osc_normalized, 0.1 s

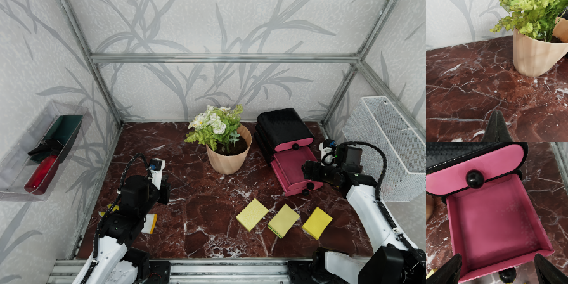R 323 -334 174, 67 5 -74, -6 -99 -12, 81. L 264 224 208, 86 -27 -43, -30 -95 1, 0. Camera -131 57 882, 64 0 -77, 0 -100 0

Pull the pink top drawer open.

[0.046, 0.010, -0.008, -0.013, -0.049, 0.052, -0.71, 0.000, 0.000, 0.000, 0.000, 0.000, 0.000, 1.00]
